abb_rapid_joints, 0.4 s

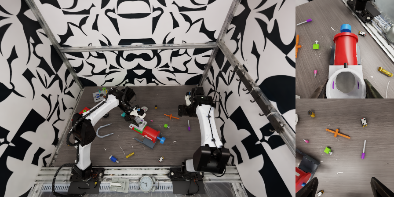R joints -7 81 83 -73 -8 -4, 302 -314 216, 33 9 -94, 0 -100 -10, 82. L joints -34 118 110 -78 45 86, 269 -21 183, -36 -61 -71, -86 51 0, 53. Camera -133 -87 921, 62 1 -78, 0 -100 -2
T_ROB_R: MoveAbsJ [-6.6,81.3,83.0,-73.1,-7.5,-4.2], vmax, fine, tool0;
T_ROB_R: g_MoveTo 82.4;
T_ROB_L: MoveAbsJ [-34.0,117.7,110.1,-77.9,44.8,85.7], vmax, fine, tool0;
T_ROB_L: g_MoveTo 53.2;

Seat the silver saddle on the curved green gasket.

T_ROB_R: g_MoveTo 82.6;
T_ROB_L: MoveAbsJ [-33.8,117.4,108.5,-76.4,44.3,86.6], vmax, fine, tool0;
T_ROB_L: g_MoveTo 12.9;
